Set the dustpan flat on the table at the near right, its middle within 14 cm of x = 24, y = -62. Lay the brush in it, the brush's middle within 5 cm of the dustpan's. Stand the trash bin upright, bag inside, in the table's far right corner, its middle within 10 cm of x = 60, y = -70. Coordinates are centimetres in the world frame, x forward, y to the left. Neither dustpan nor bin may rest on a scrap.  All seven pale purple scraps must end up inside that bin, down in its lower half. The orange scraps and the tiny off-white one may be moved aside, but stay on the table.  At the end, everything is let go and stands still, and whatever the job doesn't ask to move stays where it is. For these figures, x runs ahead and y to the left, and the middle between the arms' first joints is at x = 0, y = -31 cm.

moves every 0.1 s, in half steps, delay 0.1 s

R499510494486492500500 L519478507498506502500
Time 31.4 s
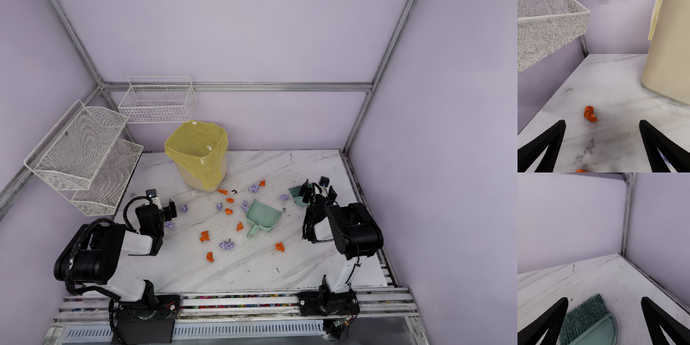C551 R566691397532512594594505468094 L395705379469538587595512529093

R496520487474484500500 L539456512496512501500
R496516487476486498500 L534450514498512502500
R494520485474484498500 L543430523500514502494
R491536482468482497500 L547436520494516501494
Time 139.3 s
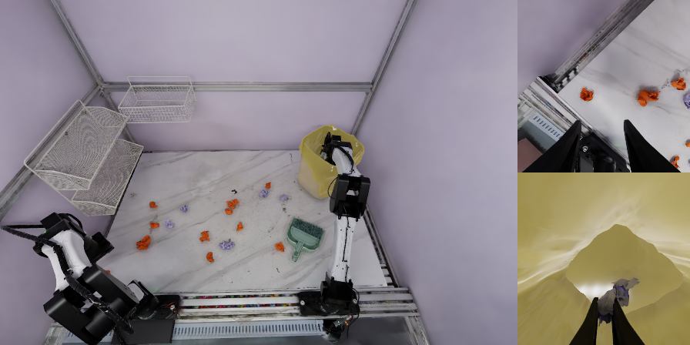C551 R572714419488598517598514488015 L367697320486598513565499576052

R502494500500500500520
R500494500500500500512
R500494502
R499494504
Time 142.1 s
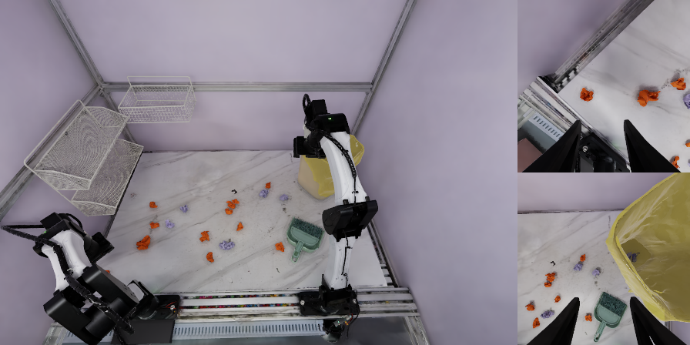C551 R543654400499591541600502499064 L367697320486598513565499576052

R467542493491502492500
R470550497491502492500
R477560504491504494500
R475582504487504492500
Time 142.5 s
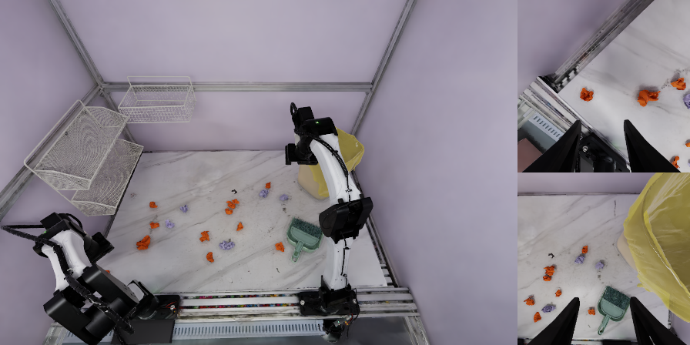C551 R536662397500594533600500500064 L367697320486598513565499576052

R476570508491502494500
R477574515491500494500
R483586518489502494500
R481606517483502493500
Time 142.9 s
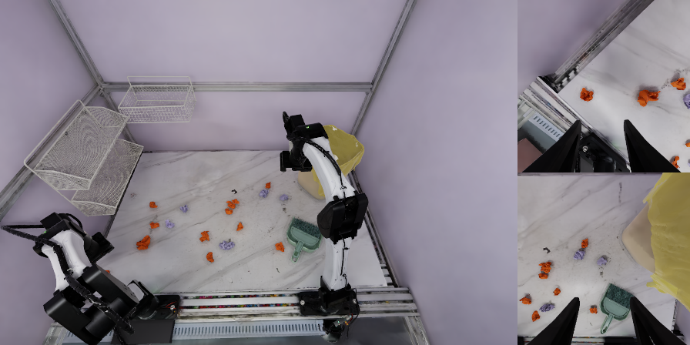C551 R533670396501596527600499500064 L367697320486598513565499576052

R484598514483500493500
R486598514485500495500
R490598513484500497500
R490608511482500499500
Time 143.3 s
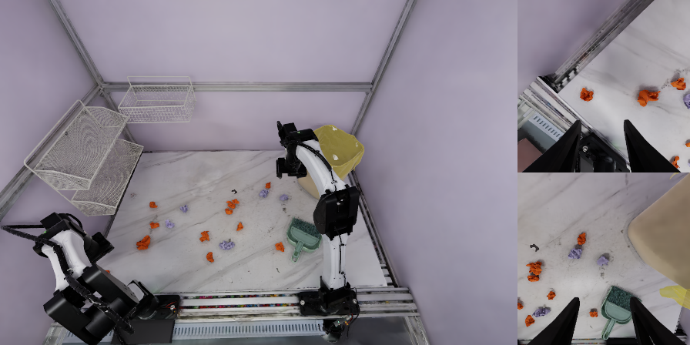C551 R531682396503598519600497501064 L367697320486598513565499576052

R492596511484500499500
R497600508484502499500
R501592506486502500500
R503590505486502500500
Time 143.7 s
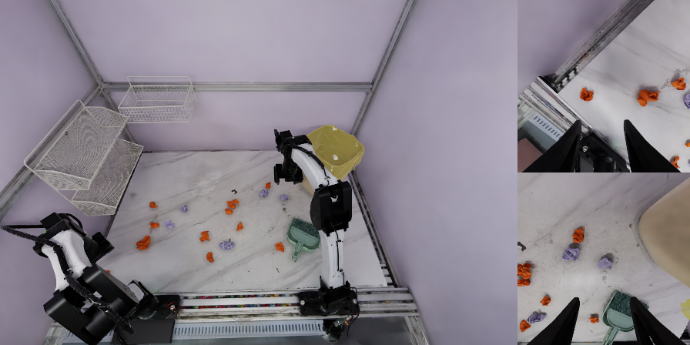C551 R530694397502599512600498501064 L367697320486598513565499576052

R505586505486502500500
R508574503486502498500
R508566501488500498500
R506558499490500498500
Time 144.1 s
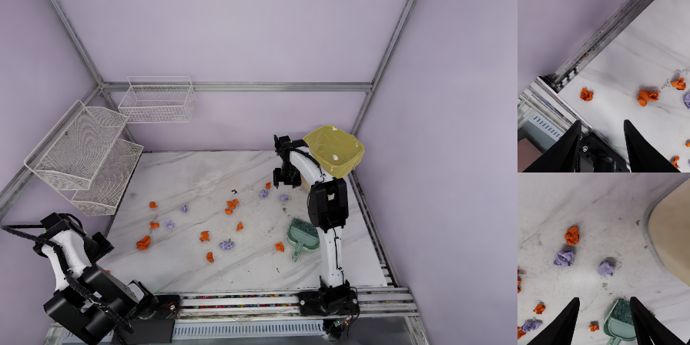C551 R530702398502600507600498500064 L367697320486598513565499576052

R507554497490500498500
R507554495490500498500
R509556495488500496500
R509556493488500496500
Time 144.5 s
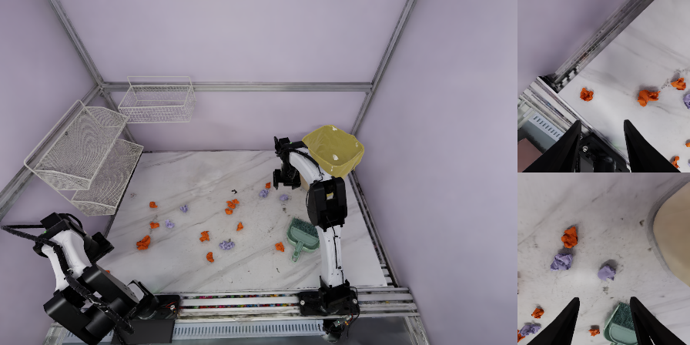C551 R530705399501600506600499500064 L367697320486598513565499576052

R509556493488500496500
R509548493490500496500
R509542493490498496500
R509540491490498496500
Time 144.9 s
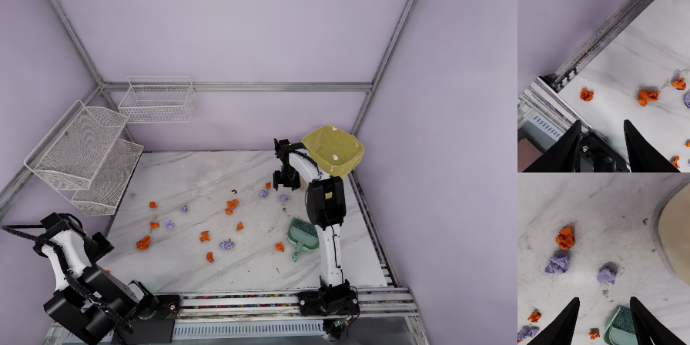C551 R530707399501600505600499499064 L367697320486598513565499576052

R508538491490498496500
R507536493492498497500
R508534491492498497500
R507530493492498497500
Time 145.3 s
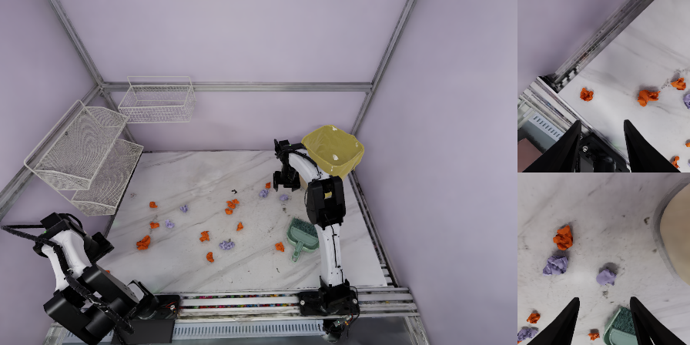C551 R530710398501600503600499499064 L367697320486598513565499576052

R507520495
R504508499
hold
hold
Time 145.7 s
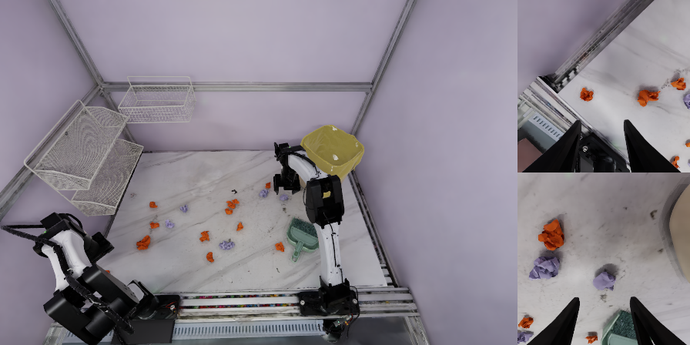C551 R531713398502600500600498500064 L367697320486598513565499576052

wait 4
R498496500
R498496500
hold
hold
R500514500
R500530500
R500532502
